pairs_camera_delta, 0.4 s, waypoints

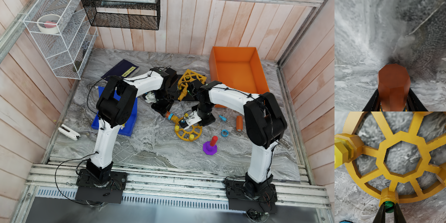R 157 55 973, 0 54 84, -44 -76 48, 13. L -10 6 1014, 13 60 79, 56 -70 44, 30. Camera 894, 1 -52 -85

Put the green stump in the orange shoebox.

R: position x=+0 y=-13 z=-18 rotation rx=+0.7 ry=-13.6 rz=-21.7 grip=-6 | L: position x=+0 y=+0 z=+0 rotation rx=+0.1 ry=+0.3 rz=+0.0 grip=-30
